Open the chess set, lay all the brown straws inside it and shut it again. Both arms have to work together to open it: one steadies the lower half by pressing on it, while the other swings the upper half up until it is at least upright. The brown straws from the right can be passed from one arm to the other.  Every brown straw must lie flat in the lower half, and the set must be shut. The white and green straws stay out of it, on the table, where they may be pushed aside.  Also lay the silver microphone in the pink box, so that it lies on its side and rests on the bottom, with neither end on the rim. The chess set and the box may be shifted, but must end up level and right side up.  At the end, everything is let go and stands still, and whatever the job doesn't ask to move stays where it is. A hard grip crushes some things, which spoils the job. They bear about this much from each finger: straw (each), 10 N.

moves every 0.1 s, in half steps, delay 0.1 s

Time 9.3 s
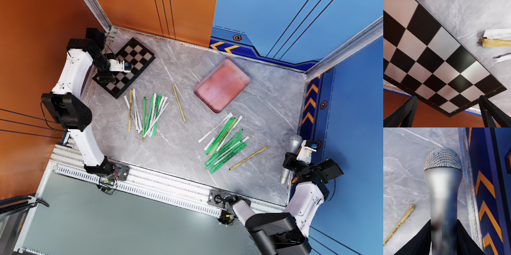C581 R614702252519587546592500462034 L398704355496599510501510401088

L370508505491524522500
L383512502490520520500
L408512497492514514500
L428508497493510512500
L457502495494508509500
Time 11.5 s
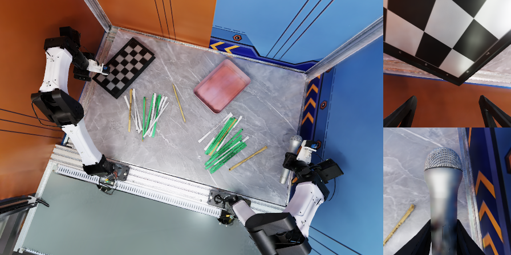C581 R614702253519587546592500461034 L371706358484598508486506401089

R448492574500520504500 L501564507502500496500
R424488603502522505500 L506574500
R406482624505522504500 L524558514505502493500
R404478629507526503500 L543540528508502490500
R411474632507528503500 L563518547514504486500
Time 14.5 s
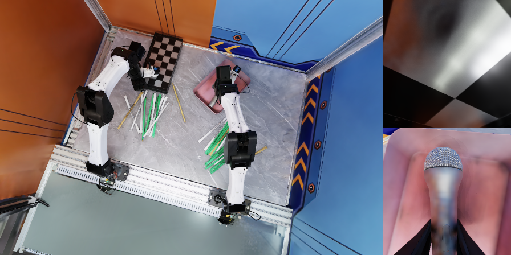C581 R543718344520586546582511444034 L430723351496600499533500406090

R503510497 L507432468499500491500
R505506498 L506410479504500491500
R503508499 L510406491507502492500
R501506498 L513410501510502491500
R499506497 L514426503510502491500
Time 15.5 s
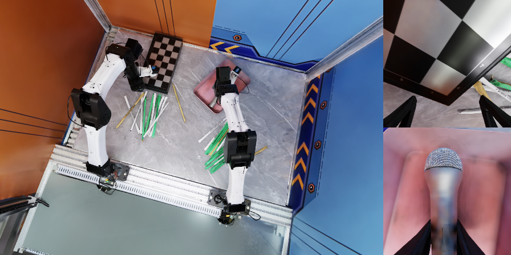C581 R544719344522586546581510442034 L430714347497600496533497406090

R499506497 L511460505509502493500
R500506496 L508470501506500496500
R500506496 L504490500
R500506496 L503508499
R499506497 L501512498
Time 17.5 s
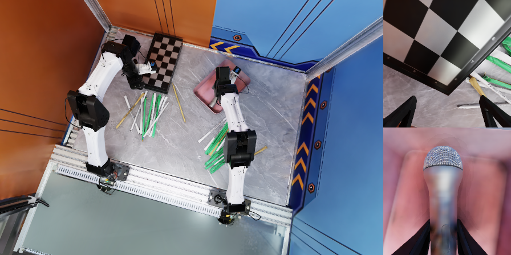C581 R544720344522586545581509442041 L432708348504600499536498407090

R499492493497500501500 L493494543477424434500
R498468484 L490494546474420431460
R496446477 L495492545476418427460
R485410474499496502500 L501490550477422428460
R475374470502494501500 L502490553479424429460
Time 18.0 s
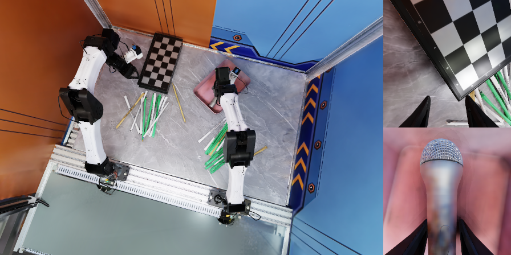C581 R544721343523587543581507442046 L427708356540591498570468436046

R427364477506478500500 L496502557483434437460
R377354493515464500500 L490514561487444447479
R330364498518444499460 L505528545494464463500
R306384494518432499460 L521546524497480475500
R303400491516426498473 L532552502497492486500
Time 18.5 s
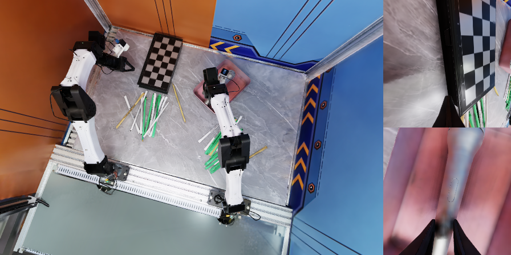C581 R527714335518590539590501457016 L424711365564576510575441469000

R305420485512422498495 L530548495499498491500
R311424497515428500500 L527524502505502493500
R314430511521432502500 L521510506507502494500
R500500500500500500500 L500500500500500500500
R500500500500500500500 L500500500
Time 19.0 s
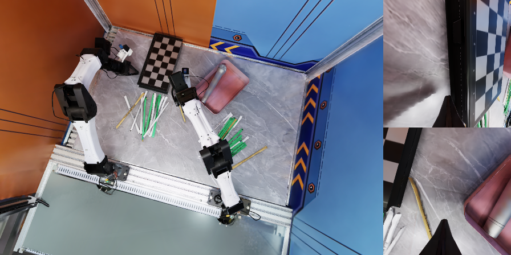C581 R489709331500589545600499500000 L427718364566574509574438474000

R532488507502510501500
R504446528515504506500
R481434527519498508500
R477434525519498508500
R482438523519498508500
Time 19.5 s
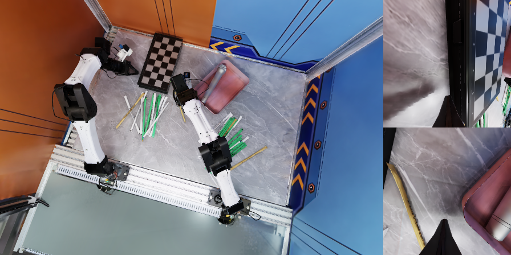C581 R494716329504592538600496497000 L427718363566574509574437475000

R485442522517500507500
R486446518515500506500
R488446519515500506500
R491452516513500505500
R495462511511500505500
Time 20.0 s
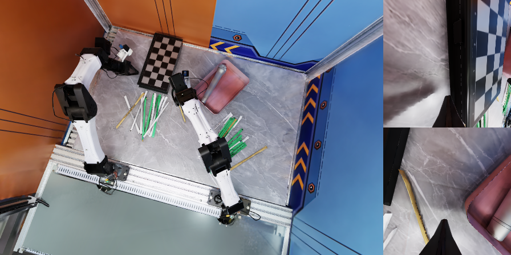C581 R492713330503591541600498498000 L427718363566574509574437475000

R499470508507500503500
R500482504
hold
R503508499
R503510497
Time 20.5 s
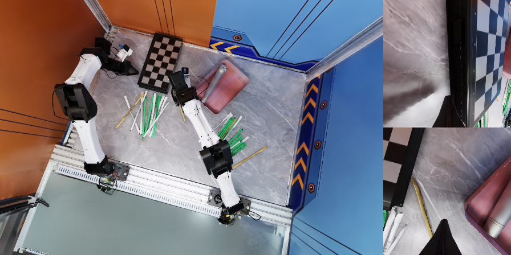C581 R491707332501589545600500498000 L427718363566574509574437475000

R483516500501494498500 L512502503508502497500
R461522501503488497500 L524504505511502494500
R431536500505480498500 L532504500509502493500
R406550496505474498500 L539496494507500494500
R416570498503478497500 L538482496507500494500
R437590500500482496500 L535474495507500494500
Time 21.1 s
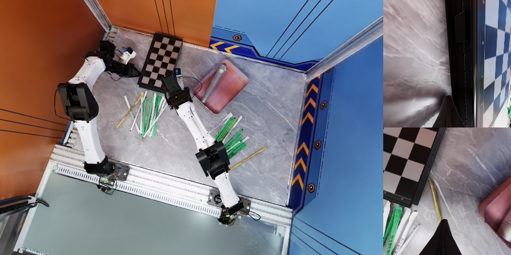C581 R481707331496587550600501506000 L431722363567574509573438472000

R469598502496490494500 L524474495
R490594504493494495500 L519474495
R504584502493498495500 L519474495
R505578498491498494500 L517474496
R506568496493496495500 L519480495
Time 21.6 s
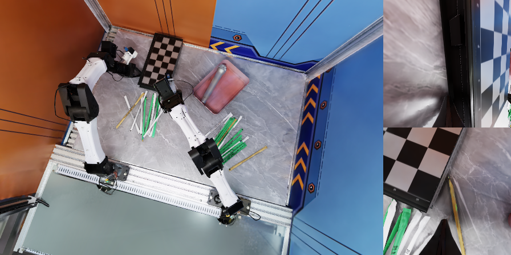C581 R473715331493586551599501512000 L432722363567573511573438471000

R506566496493496495500 L521486496
R519562495491496494500 L522494494
R535560495491496494500 L523500492
R550558494491498494500 L522508489
R559548494491498494500 L521514487
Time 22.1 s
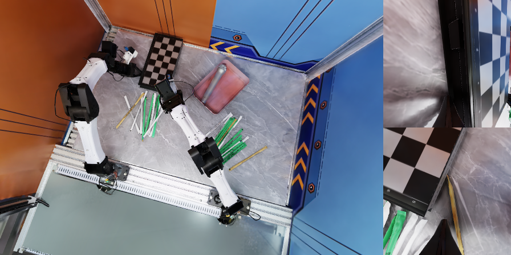C581 R475719332494586550599500512000 L433722364568572512572437470000

R555524499494496498500 L519514484
R553514498 L518514483
R548514494496496500500 L514514482495500502500
R544514492494496500500 L515514480492500503500
R529516488492496499500 L515514480492500503500
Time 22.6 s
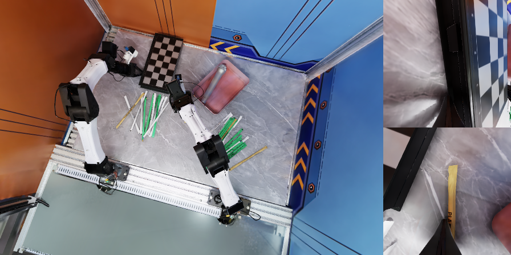C581 R486722332496587549599499511000 L434722365569571513571436469000

R518518483490496498500 L513514479492500503500
R508494481493496495500 L512514481494500504500
R504470480495494491500 L512514481494500504500
R484438487507482477540 L510514480492502503500
R467410502521474465540 L509514482494502504500
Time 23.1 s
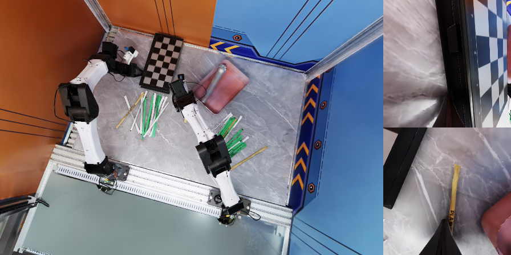C581 R489721332498588548599496511007 L434722365569571514571437469000

R436404508534458449540 L507514483492502503500
R421412509542448435515 L506514485492502503500
R419430508544446425508 L506514485492502503500
R422438516547446422500 L506514485492502503500
R421442524551446422500 L506514485492500503500
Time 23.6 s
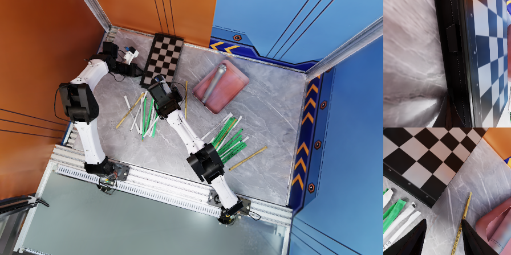C581 R473706331506575566586462535053 L435722365569571514571437469000

R417452529554446421500 L504514484492500503500
R410472524553448418500 L502512486493500501500
R404498517551448417500 L499512487493500501500
R403536510545452417500 L499512487493500501500
R405560506540454419500 L498512488493500501500
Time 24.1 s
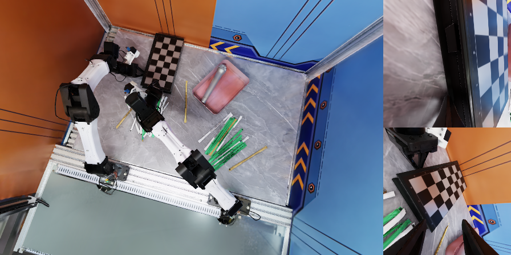C581 R453692334503544590546420538053 L436722364569571514571437468000

R429580510531466435500 L498512488493500501500
R453590513522474451500 L498512488493500501500
R481586516515486469500 L498512488493500501500
R495580517508494481500 L498512488493500501500
R503572514505498489500 L498512488493500501500
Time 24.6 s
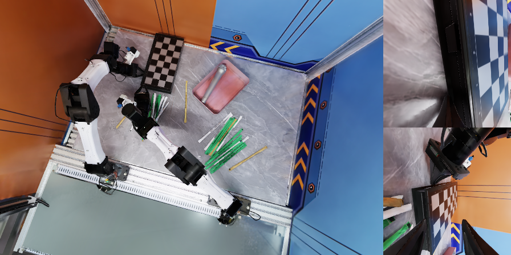C581 R440703334495529595510405530053 L436722364569571514571437468000

R505566513501500492500 L498512488493500501500
R506552511 L499512487494500500500
R506542511 L499512487494500500500
R507534509 L498512488493500501500
R507534509 L498512488493500501500
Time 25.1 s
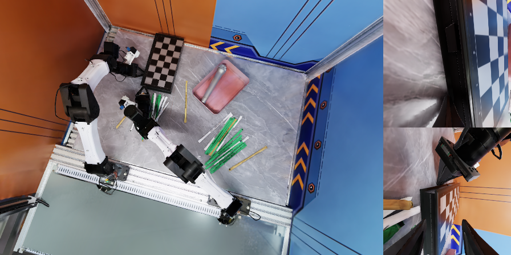C581 R440708335495528596507404529053 L436722364569571514571437468000

R508538507 L498512488493500501500
R508540507 L498512488493500501500
R509538506 L498512488493500501500
R506528502 L499512487493500501500
R502508501 L498510488493500501500
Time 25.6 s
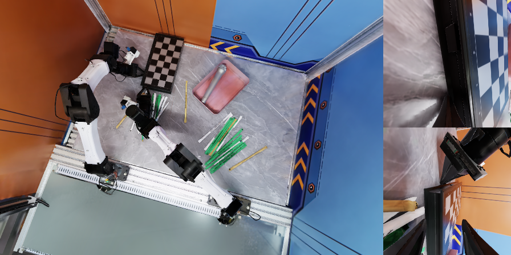C581 R441712336496529596506404529053 L436722364569571514571437468000

R498496499 L498512488493500501500
R498496499 L498512488493500501500
L498512488493500501500
L498512488493500501500
L498512488493500501500
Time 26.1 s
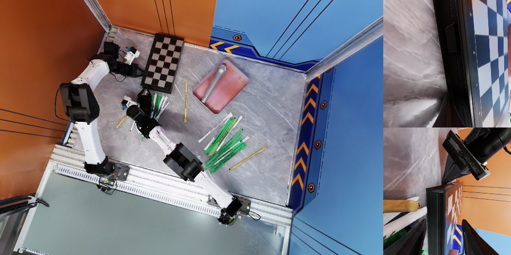C581 R441712336496529596506404529053 L436722364569571514571437468000

L491498485491496501500
L483484484491492501500
L478470491494492500500
L471458501497492501500
L482464508500492500500
L492470510503494499500
L500472511505494498500
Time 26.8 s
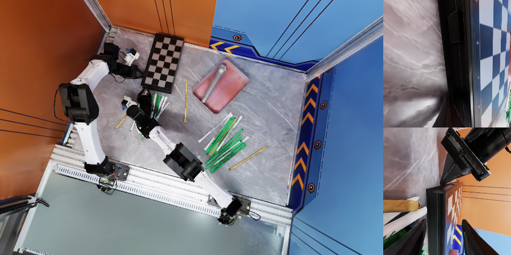C581 R441712336496529596506404529053 L435722361568573511572437473000

L507472509507496499500
L515472506507496499500
L519472506506498496500
L514472508508498497500
L508472512509498495500
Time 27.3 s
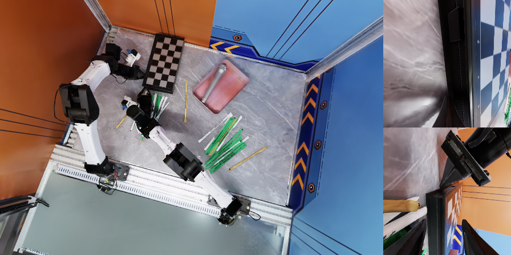C581 R441712336496529596506404529053 L437722360567574511574437475000

L502472516510498496500
L499472519510498496500
L501478520510498496500
L503486519510498496500
L505492515510500496500
L507500516510500496500
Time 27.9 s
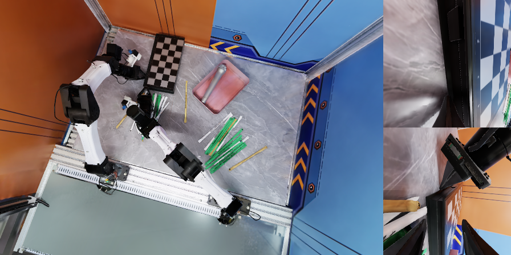C581 R441712336496529596506404529053 L438722360567574511574437476000

L507506514508500497500
L506514511508500497500
L504512510505500498500
L503512510
L501512509
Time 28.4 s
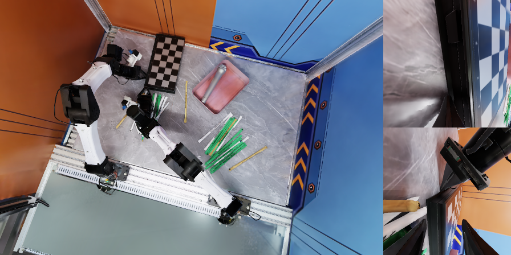C581 R441713336496529596506404529053 L439722360568572512572436474000

L499512508
L499512508
L499512508
L499512508
L499512508
L497512507
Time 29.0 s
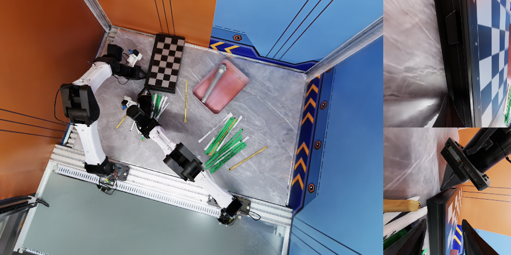C581 R441713336497529596506404529053 L439722361568572513572436474000

L497512507
L495512507
L495512507
L496512505
L494500504502494501500
L492488499504488500500
L490480498504488502500
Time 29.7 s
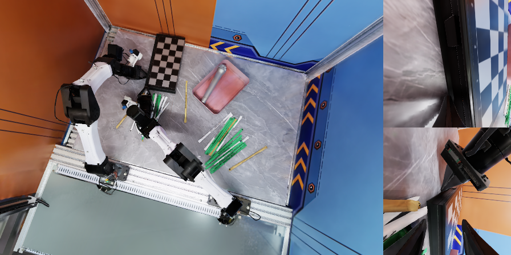C581 R441713336497529596506404529053 L440722361569571514572435473000

L490472498503490503500
L489472500500492504500
L488474497500494504500
L489474495
L489474495
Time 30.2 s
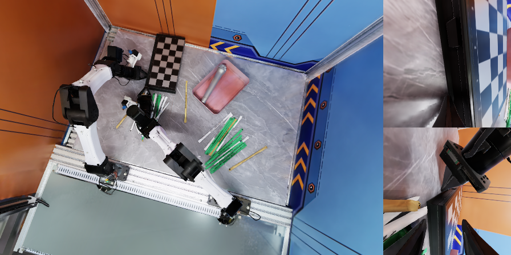C581 R441713336497529596506404529053 L440722361569570518572436475000

L488474497
L489474495
L490474498
L491474501
L494476504
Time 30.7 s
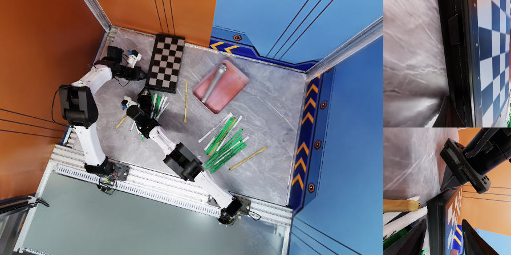C581 R441713336497529596506404529053 L439722360566573518575438476000

L497476507
L500476511506500496500
L502476512507500494500
L505478513509502495500
L505478513507502494500
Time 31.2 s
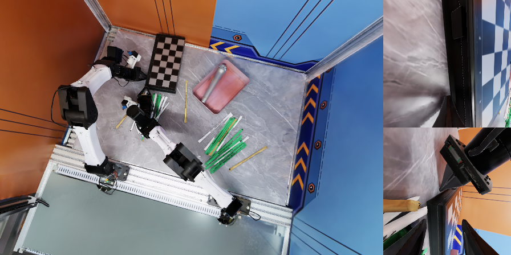C581 R441713336497529596506404529053 L439722359565574516575438478000

L504484510507502494500
L504486510507502494500
L504488510506500496500
L503490510
L501492507
